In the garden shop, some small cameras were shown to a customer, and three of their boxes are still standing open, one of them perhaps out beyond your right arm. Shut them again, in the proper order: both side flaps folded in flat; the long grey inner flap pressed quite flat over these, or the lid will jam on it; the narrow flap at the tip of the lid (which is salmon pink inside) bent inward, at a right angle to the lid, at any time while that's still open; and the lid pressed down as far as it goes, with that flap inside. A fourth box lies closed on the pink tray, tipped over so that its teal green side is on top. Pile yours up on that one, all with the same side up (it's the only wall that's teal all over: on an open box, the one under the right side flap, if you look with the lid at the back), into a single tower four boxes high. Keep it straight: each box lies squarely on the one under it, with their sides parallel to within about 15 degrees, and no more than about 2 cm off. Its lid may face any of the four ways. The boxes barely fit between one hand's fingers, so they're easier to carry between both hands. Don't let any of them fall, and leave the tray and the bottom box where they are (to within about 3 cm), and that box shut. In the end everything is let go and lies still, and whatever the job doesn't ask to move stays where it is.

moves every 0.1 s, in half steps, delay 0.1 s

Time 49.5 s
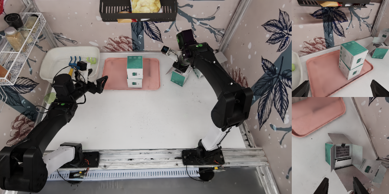C559 R548661401501584554550453573035 L447653380551519584586496449088

R515498499498504491500 L471442477501534502500
R510498500498502493500 L478452478501530502500
R508498502 L483458484501526502500
R506502501 L486466490501522502500
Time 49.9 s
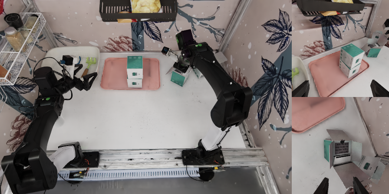C559 R549661401505584553549452572035 L439644378558519579581496441088

R504506499 L487472495501520502500
R502504499 L491474496501516502500
L493474496503514503500
L494474499505512503500
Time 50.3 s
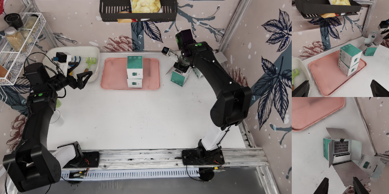C559 R550662401506585552549452573035 L435641377562520576578495438088

L492476500505512503500
L491478502506510501500
L491476502506510501500
L493478502506510501500
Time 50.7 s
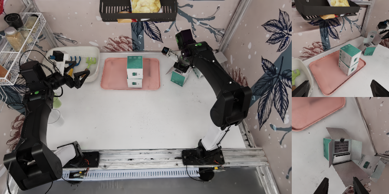C559 R550662401506585552549452573035 L433639377563520575577495436088

L497478503505510503500
L501482502505508503500
L503486503506508501500
L501486502506506501500
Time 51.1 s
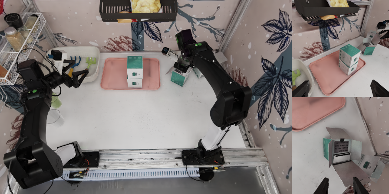C559 R550662401506585552549452573035 L433638377564521574576495436088

L501486502506506501500
L501486504506506501500
L500488502506504501500
L500494502
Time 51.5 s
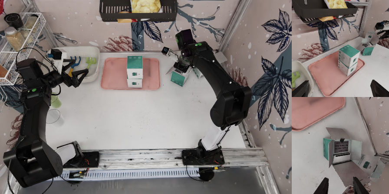C559 R550662401506585552549452573035 L433637377566520573575496434088

hold
hold
hold
hold
